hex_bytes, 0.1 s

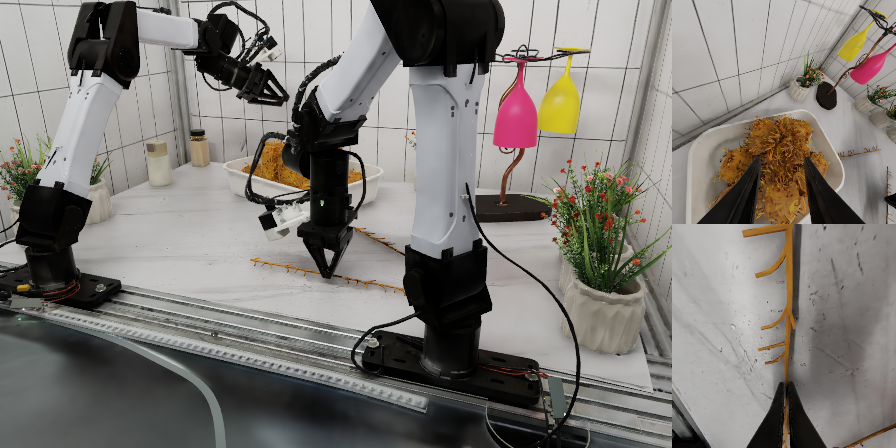R -15 367 718, -3 100 3, 34 -2 94, 3. L -128 159 1170, 84 51 20, 40 -32 -86, 41. Camera 385, 0 37 93, 100 1 0

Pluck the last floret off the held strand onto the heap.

804807800800800800FFF8098137F07E780280F8D2
